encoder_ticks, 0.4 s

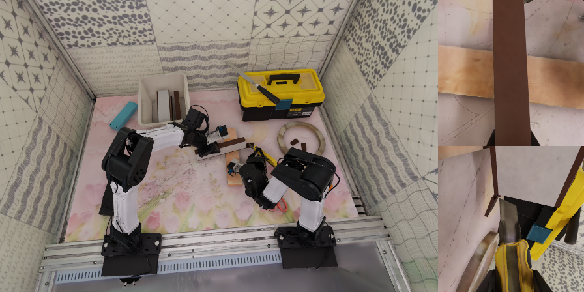R joints 49 107 20 62 61 -85, 315 -173 76, 94 -26 -22, 28 22 93, 33. L joints -31 117 75 -19 28 41, 358 -3 54, 11 -63 -77, -98 -18 1, 22. Camera -158 9 920, 52 -2 -85, -4 -100 0
2604,3267,2277,2755,2743,1084,33,1694,3379,2896,1832,2365,2518,22

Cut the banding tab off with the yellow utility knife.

2595,3272,2260,2769,2726,1066,0,1694,3378,2898,1835,2362,2526,0
